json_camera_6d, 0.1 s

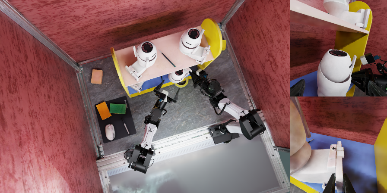R 297 -155 1169, -63 -71 31, 77 -64 8, 10. L 147 -61 1045, 48 -87 -6, 85 48 -21, 91. Camera 1328, 0 -15 -99
{"right": {"position": [0.297, -0.155, 1.169], "rotation": [-0.136, -0.286, -0.948, 0.766, -0.638, 0.083], "gripper": 0.010}, "left": {"position": [0.147, -0.061, 1.045], "rotation": [-0.210, -0.045, -0.977, 0.851, 0.483, -0.205], "gripper": 0.091}}

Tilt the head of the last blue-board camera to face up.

{"right": {"position": [0.299, -0.157, 1.161], "rotation": [-0.141, -0.298, -0.944, 0.771, -0.632, 0.084], "gripper": 0.000}, "left": {"position": [0.132, -0.045, 1.059], "rotation": [-0.249, -0.137, -0.959, 0.880, 0.382, -0.283], "gripper": 0.091}}
